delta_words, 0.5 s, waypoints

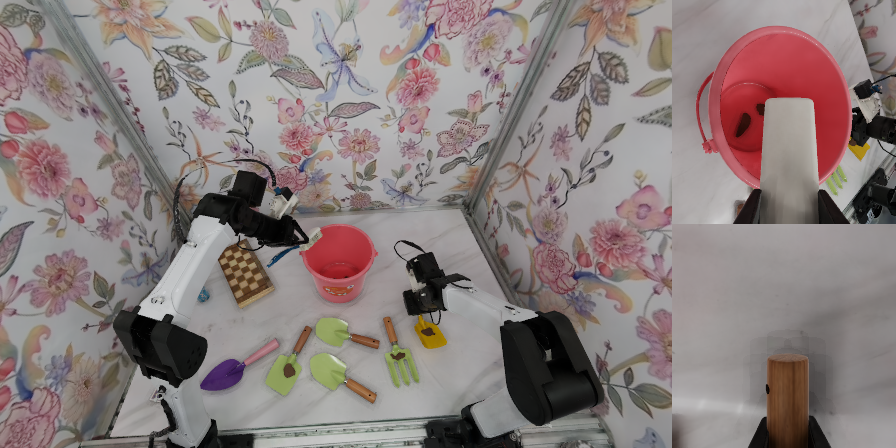R 212 786 391, -5 94 33, 99 -1 17, 21. L -112 555 460, 62 74 26, 77 -52 -36, 33. Camera 822, -2 73 68, 100 3 0

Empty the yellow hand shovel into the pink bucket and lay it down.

R right 26 up 19 away 30 tipaway 3 cw 28 close 21 L near 1 tipaway 0 close 33
